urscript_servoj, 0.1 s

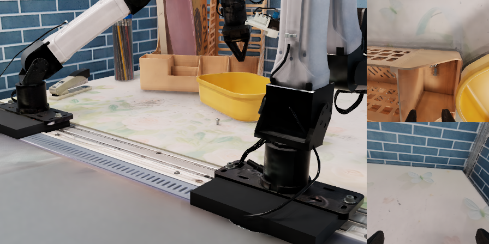R joints -2 88 13 65 4 -8, 367 -331 123, 98 -11 -19, -8 -99 15, 94. L joints -25 147 149 -77 -5 38, 501 85 108, 27 -3 -96, -86 -45 -23, 23. Camera -539 -562 296, 74 60 -30, 63 -78 0
servoj([-0.0335, 1.5399, 0.2204, 1.1355, 0.0709, -0.1351]) # right
rq_move(0) # right
servoj([-0.4356, 2.5656, 2.5995, -1.3423, -0.0868, 0.6677]) # left
rq_move(192) # left

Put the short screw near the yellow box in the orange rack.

servoj([-0.4592, 2.3485, 2.4507, -1.3986, -0.0913, 0.6446]) # left
rq_move(188) # left
